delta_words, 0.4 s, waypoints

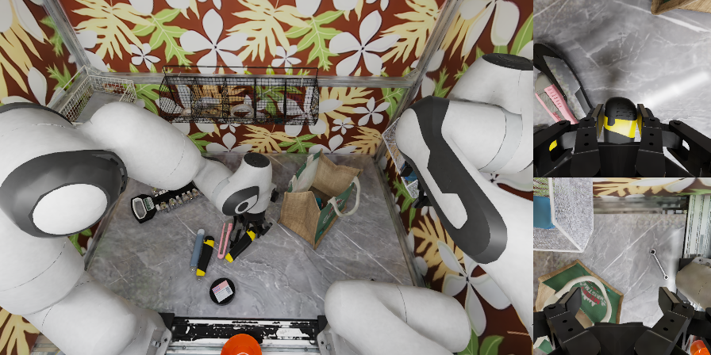R 356 506 378, 2 100 4, -1 4 -100, 85. L -44 810 422, -7 99 -11, 86 1 -51, 36. Camera 887, 0 77 63, 100 -1 0

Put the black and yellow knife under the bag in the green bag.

R right 0 L right 35 up 142 away 22 tipaway 5 ccw 9 tipright 1 close 36
